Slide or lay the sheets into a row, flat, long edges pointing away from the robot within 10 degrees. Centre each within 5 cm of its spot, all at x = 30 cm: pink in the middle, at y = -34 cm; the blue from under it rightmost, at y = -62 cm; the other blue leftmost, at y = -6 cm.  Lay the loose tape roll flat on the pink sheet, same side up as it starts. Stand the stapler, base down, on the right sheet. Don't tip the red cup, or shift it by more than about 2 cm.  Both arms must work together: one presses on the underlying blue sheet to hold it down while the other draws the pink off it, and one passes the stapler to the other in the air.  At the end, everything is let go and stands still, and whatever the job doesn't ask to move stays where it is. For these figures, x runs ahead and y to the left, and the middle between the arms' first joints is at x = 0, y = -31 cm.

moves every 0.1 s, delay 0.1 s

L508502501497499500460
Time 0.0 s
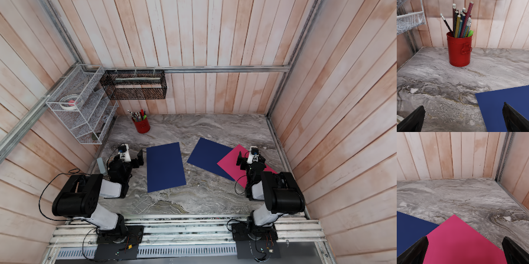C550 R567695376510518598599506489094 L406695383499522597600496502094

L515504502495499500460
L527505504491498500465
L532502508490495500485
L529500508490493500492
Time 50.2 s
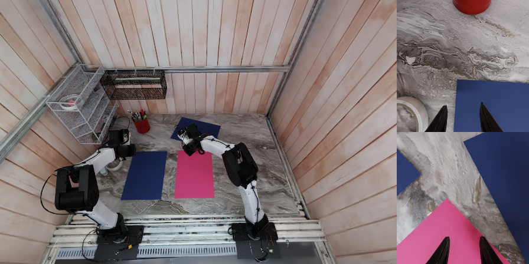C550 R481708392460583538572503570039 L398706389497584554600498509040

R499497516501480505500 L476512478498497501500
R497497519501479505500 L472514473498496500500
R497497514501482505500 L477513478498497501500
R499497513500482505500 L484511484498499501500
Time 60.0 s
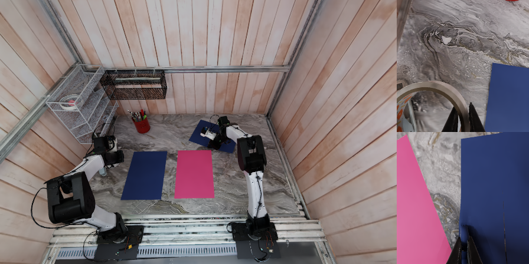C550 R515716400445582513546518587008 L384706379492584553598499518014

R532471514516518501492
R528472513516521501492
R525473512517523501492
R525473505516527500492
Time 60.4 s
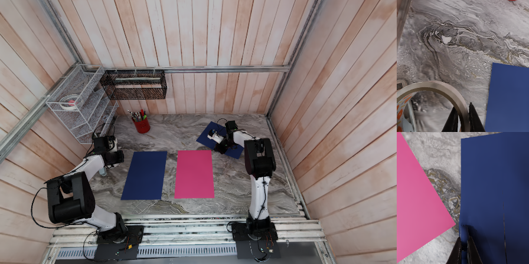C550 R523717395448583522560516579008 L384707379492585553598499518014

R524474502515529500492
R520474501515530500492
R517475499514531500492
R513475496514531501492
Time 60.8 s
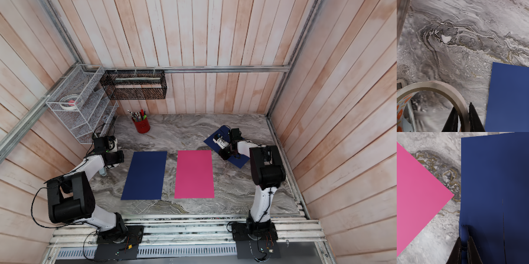C550 R529717388457584534575512565008 L384707379492585552598499518014

R509477493513531501492
R507478488513531502492
R505480485512530503492
R504482480512529504492
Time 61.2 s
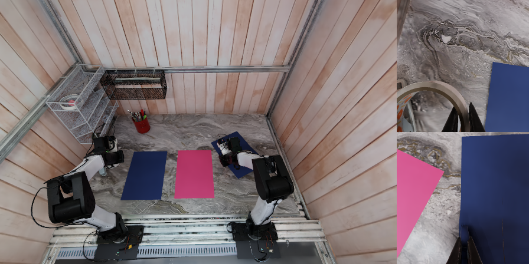C550 R533717381474584547591506541008 L384707379492585552598499518014

R503484480511527504492
R502485485510522505492
R501486488509519506492
R499486490508515506492
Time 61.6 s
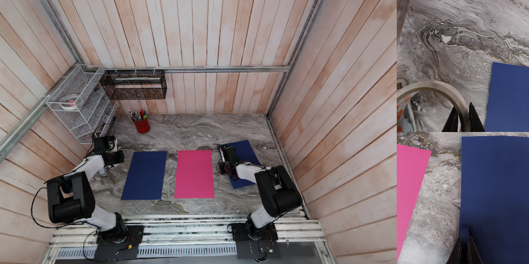C550 R535717371491582556599500516008 L384707379492585552598499518014

R498487490507512506492
R497488491506510506492
R496488493506508506492
R495488495505506507492
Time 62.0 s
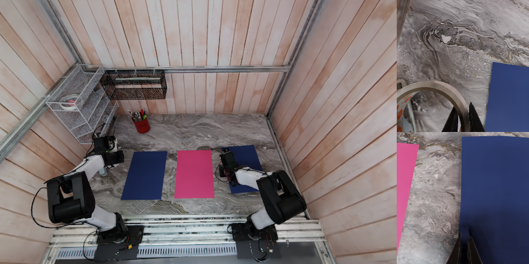C550 R536717366499581559600499504008 L384707379492585552598499518014

R494488495505504507492
R493489495505503507492
R493489495505503506492
R492489496505502507492
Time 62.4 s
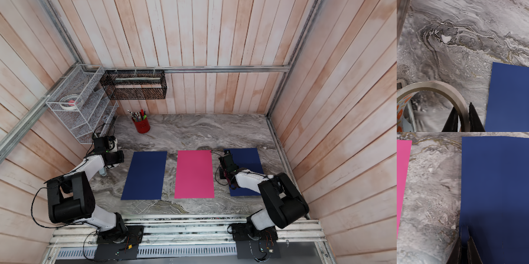C550 R537717364502581559600499498008 L384707379492585552598499518014

R491489498505501507492
R491489500505500507492
R490489502504499507492
R490489503504499507492
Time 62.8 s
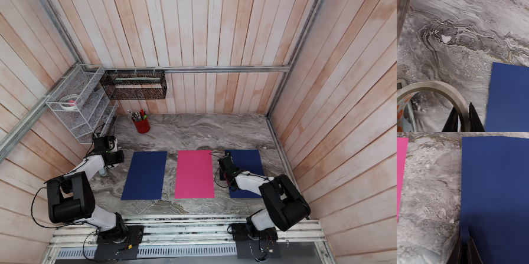C550 R538717362504580560600498495008 L384707379492585552598499518014

R490489504504498507492
R490489504504498507492
R490489504504498507492
R490489506505499507492
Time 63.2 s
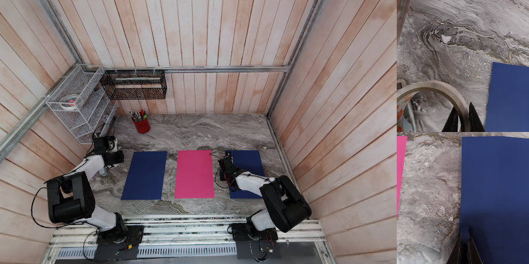C550 R538717361504580559600498495008 L384707379492585552598499518014

R490490508505499506492
R491490510505499505492
R492490510505499504492
R493491510505499503492
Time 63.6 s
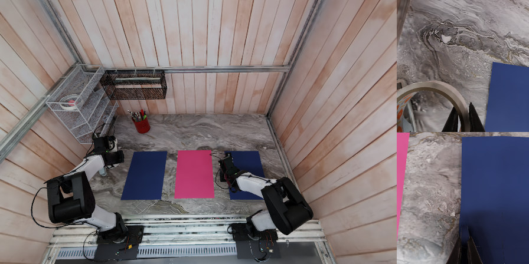C550 R537717360502581558600501495008 L384707379492585552598499518014

R494491510505500503492
R496491510505500502492
R498492509505501501492
R499493508504501500492
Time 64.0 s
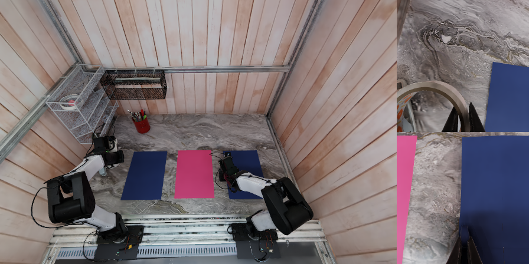C550 R536717360499581559600504497008 L384707379492585552598499518014

R500494507503501500492
R501495505
R502495504
R502496504
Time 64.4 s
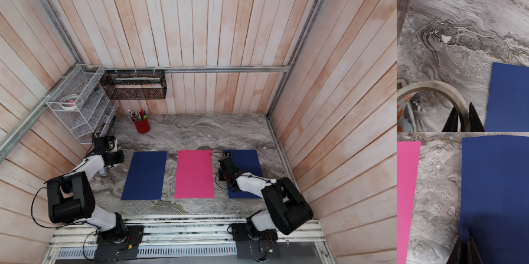C550 R535716361498580560600505497008 L384707379492585552598499518014

R502496504
R502497503
R502498502
hold
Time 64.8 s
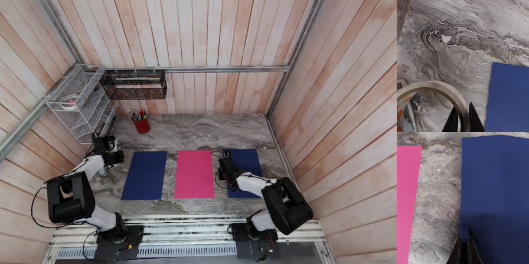C550 R535715362498579561600505497008 L384707379492585552598499518014

hold
hold
hold
R500500499500500500518 L507499499
R500500499500500500518 L514499499
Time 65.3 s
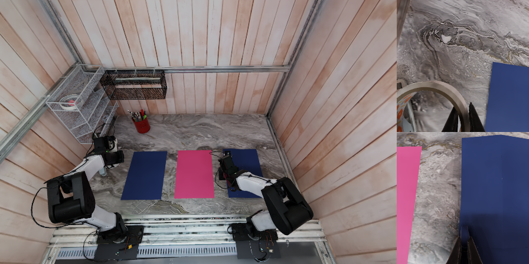C550 R535715362499579561600505497008 L384707379492585552598499518014

R500500499500500500515 L527499497
L537496496
L537492496
R500493499 L536488497503496500490
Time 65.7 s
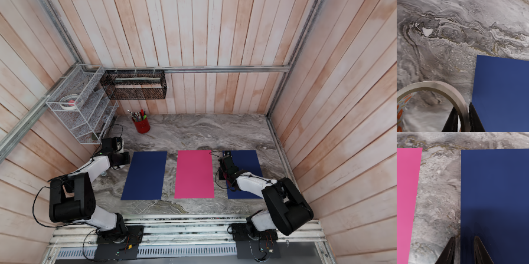C550 R535715362498579562600505497025 L394709378494586550599499514014

R500485499 L534488496503495500490
R500478499 L537491493502495500490
R501482499 L526493493501495500490
R503486498498497498528 L526493493501494500490
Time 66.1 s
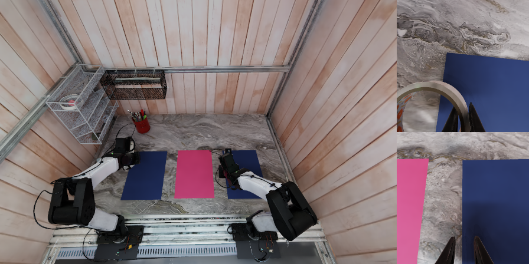C550 R535709363498577564600506497025 L408708377495585552599499512014

R505489497498494498528 L527493493501494501490
R504485498499490498515 L534492493501494501490
R502487499499491499500 L527491495501495501490
R499492500500487500500 L525490497501494501490
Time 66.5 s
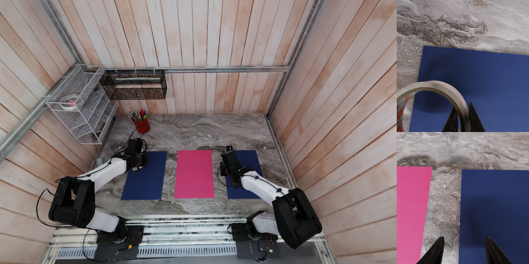C550 R537703364497576565600505500053 L420708375495586552599499512014

R498499501500485500500 L527489499502493501490
R499501502501482501500 L535490500502494501490
R497502501501484501500 L528492499501495501490
R495503501502483502500 L525493499501494501490
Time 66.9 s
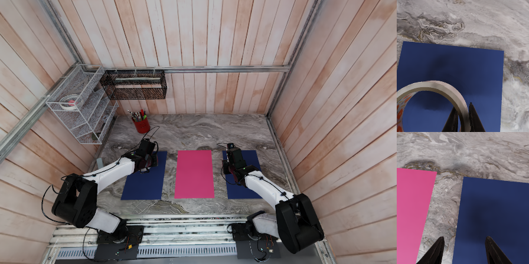C550 R538700365491575566599504510053 L432707374495585552599499512014

R494505500502481502500 L526492499501493501490
R495505500502480502500 L533492499501494502490
R494504499502483502500 L528493499501495501490
R492503500503482503500 L526493498501494501490
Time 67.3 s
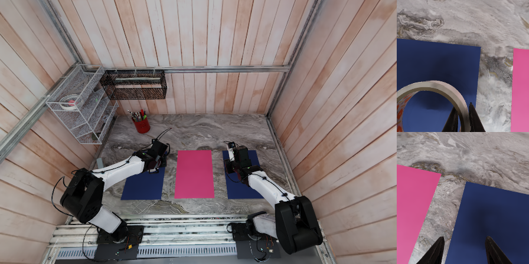C550 R540699367482573566597504522053 L444707373495585552599499512014

R493504500503480503500 L526493497501494502490
R495504500503479504500 L533493498501494503490
R493505499502482503500 L527493498501496502490
R490506498501481504500 L525494498501495502490
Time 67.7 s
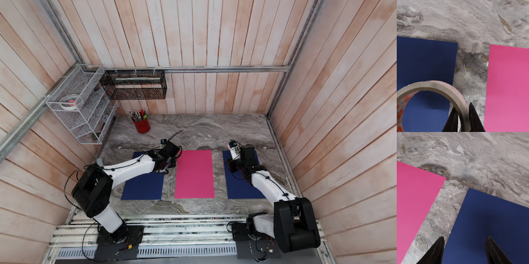C550 R541698368473569567594504534053 L456706372495585552599498513014

R490505499501480504500 L525494497501495503490
R493504501502479505500 L533494497501495503490
R492501502503482505500 L527494496501496503490
R490496504504481505500 L525494496501495503490
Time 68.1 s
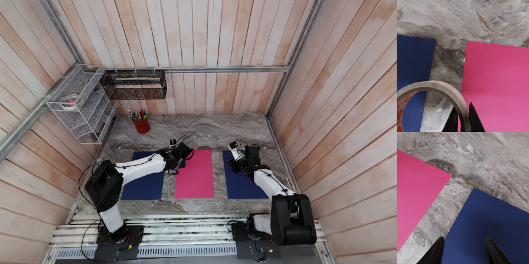C550 R542700368463569562588505547053 L468706371495585553599498513014

R490493505505480506500 L525494496501495504490
R492493506505479506500 L531494498501495504490
R491496502503482506500 L524495496501496504490
R490498499502481506500 L523495495500496504490
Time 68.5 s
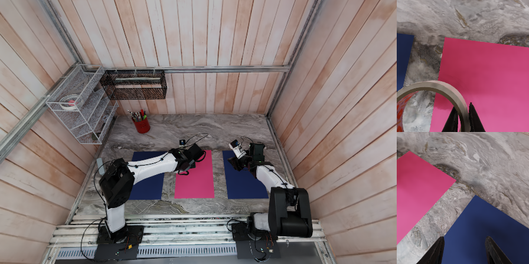C550 R543698370455565561582504557053 L479705370495585553599497514014

R490499498501480507500 L523496495500496505490
R493499499501479508500 L530495497501496505490
R492499497501482507500 L521497496501496505490
R491499496501479508500 L518507494500497505504
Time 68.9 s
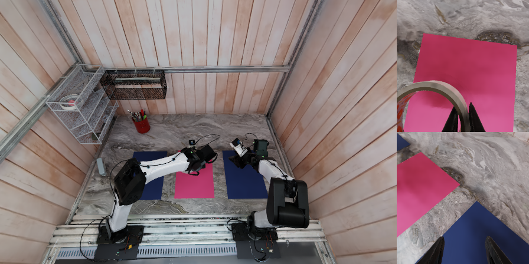C550 R545696372444562555572504569053 L493705369495585553599496515014

R491498496501477509500 L513515495500496506500
R493498497500478509500 L511516498501496505500
R492499495500478510500 L504519499501497505500
R490499491499479510500 L498517499501498505500
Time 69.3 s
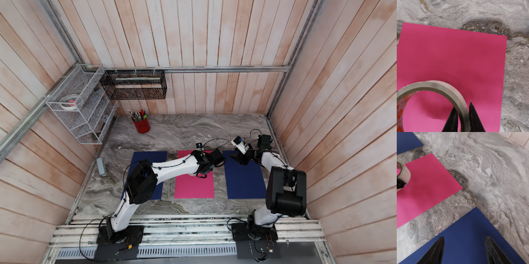C550 R546695375434559547560503580053 L500711368494585552599498516014

R491499491498481511500 L496514501502498504500
R491499490497484510500 L495514502502498503500
R491500488497487510500 L493515501502498504500
R490500488496490510500 L493514501502498504500
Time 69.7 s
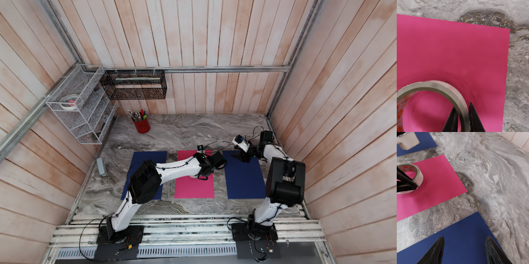C550 R547694376427556538547502588053 L501715367494585552599498516014

R491501488496492510500 L493513501502498504500
R492501490496493509500 L493512501502498504500
R493500492496494509500 L492512501502498505500
R494500493496494509500 L493511501502498505500
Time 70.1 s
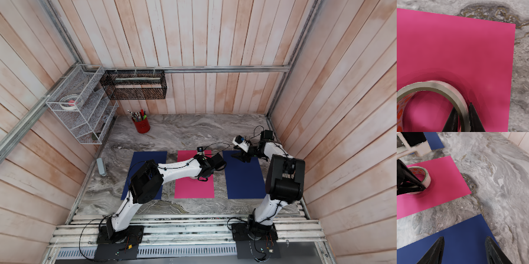C550 R547694375424555534542502591053 L501718367494585552599497516014

R494500493495494509500 L492509500501498505500
R494500493495494509500 L492506500501499505500
R493500491495496509500 L491504499501499505500
R493500491495497509500 L491504499501499505500
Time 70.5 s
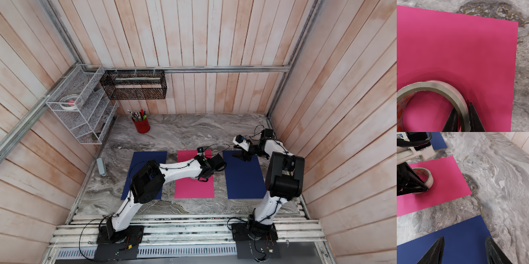C550 R547694376422555531538501593053 L501720368494585552599497517014

R493501490495498509500 L491504499501499505500
R493501491495498509500 L491504499501499504500
R494501493495499508500 L491503499501499504500
R495501495496499506500 L492504499500499504500
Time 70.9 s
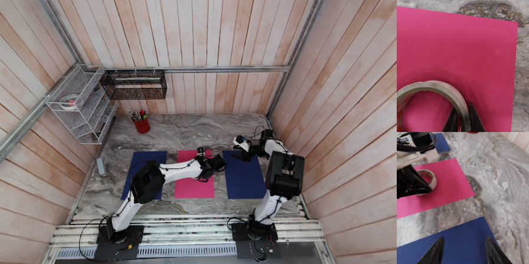C550 R547694375420552528536504593053 L501720368493584554599498516014

R497499497498499504500 L493504498499499503500
R498499498 L494503499
L495503499
L495503499
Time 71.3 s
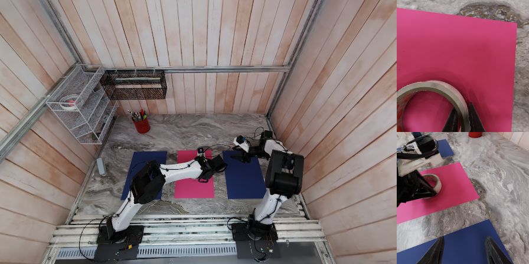C550 R546694373417549526535509593053 L501719368493583555599498517014

L495503499
L496503499
L496503499
L496503499
L497503499
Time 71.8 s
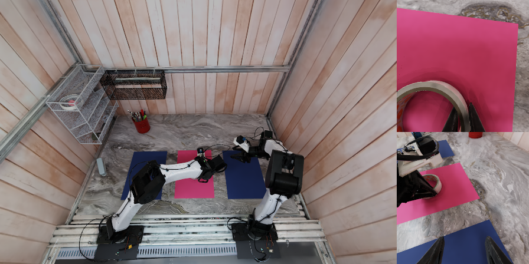C550 R546694373417549526535509593053 L501719368492583555599498517014

L497503499
L498503499
L498503499
L499503499
L499502499
L499502499
L499502499
L500502499
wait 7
L500502499499500500520
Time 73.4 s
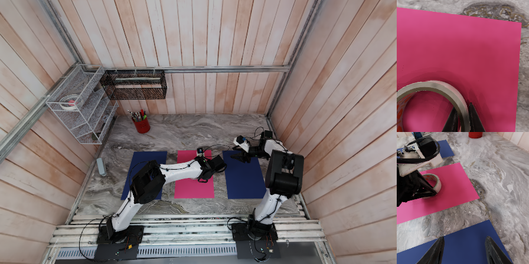C550 R546694374417549526535509593053 L500720367491583554598499517014

L500502499499500500520
L502500500500500499514
L507495502501501496500
L508495502501501496500
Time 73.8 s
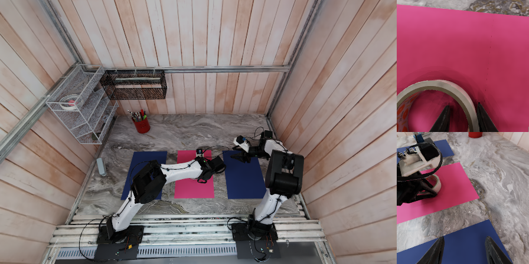C550 R546694374417549526535508593053 L498721367487584553598503518034

L508496502501501496500
L508482502501500496500
L508469502501500496500
L508450502501500496500
L510432504502501494500
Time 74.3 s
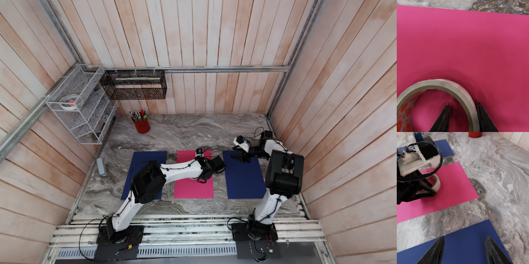C550 R546694374417549526535508593053 L497720366485585551598507518034

L501431504506500492520
L487438503508499491520
L478445501509499491511
L475451503511498490500
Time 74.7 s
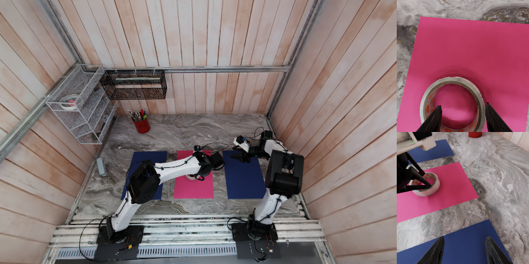C550 R546694374417549526535508593053 L491711364481585548598511519054

L476457506513499489500
L475462507514499489500
L490463511515499488500
L492462514516499487500
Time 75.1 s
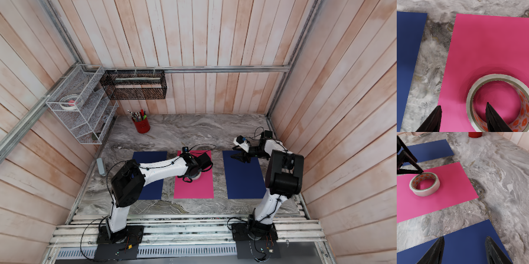C550 R546694374417549526535508593053 L476709360476585547597515521054

L489463514517499487500
L478465512517499488500
L488463514517499488500
L490463516518499488500
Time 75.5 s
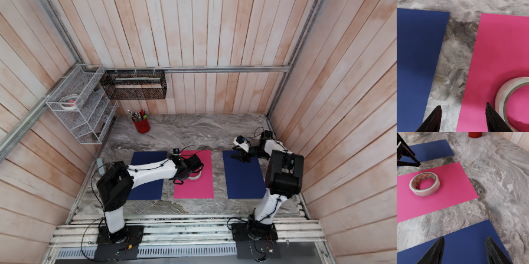C550 R546694374417549526535508593053 L464709358475584548596515524054

L488465516518500488500
L478468513518499489500
L486466515517499489500
L489466516518500489500
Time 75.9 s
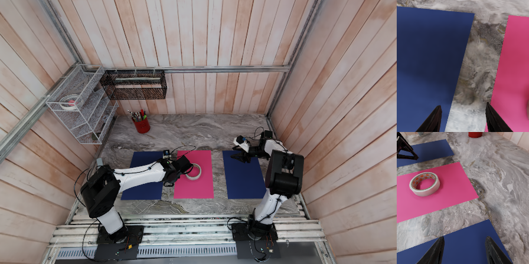C550 R546694374417549526535508593053 L454709357474583550596514526054

L487467516518500490500
L476470513518499491500
L486468516518499491500
L487468518519500491500
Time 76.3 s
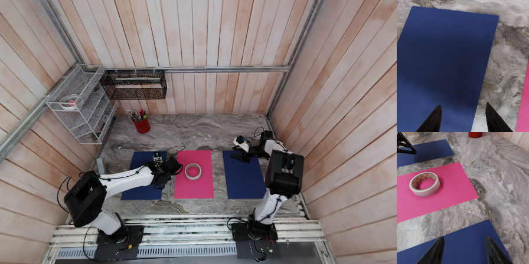C550 R546694374417549526535508593053 L442709355473581552595513529054

L485468518519500491500
L475470515519499492500
L485469517518499492500
L486469518518500492500
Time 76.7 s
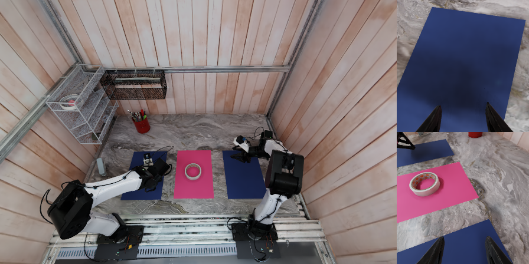C550 R546694374417549526535508593053 L430709353472580553594512532054

L483470518518500493500
L474472515519500493500
L486471517518501493500
L487471519518502493500
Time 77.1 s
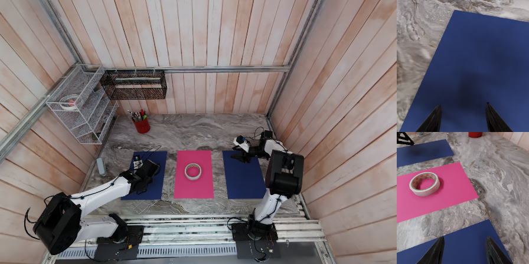C550 R546694374417549526535508593053 L418709351469578555592512536054

L484471520518503493500
L474472517519501494500
L485471519519503494500
L487470521519504495500
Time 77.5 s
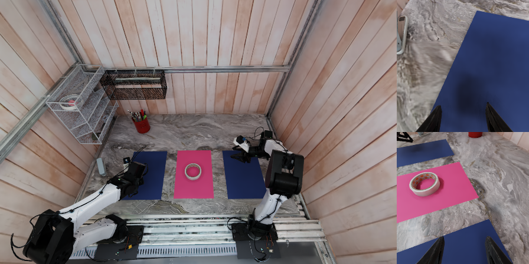C550 R546694374417549526535508593053 L407709349467576555591511540054

L482470522519504496500
L472470520520503497500
L483468522520504497500
L483467524521506499500
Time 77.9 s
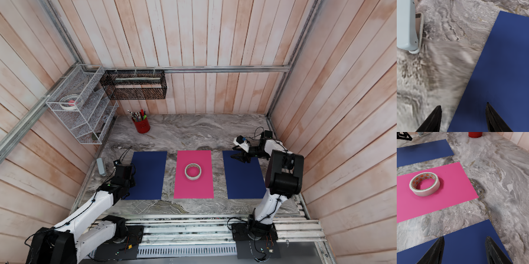C550 R546694374417549526535508593053 L398711347466576555590509543054

L479465525522506500500
L468466523522504501500
L479463526522505502500
L482461529522507503500
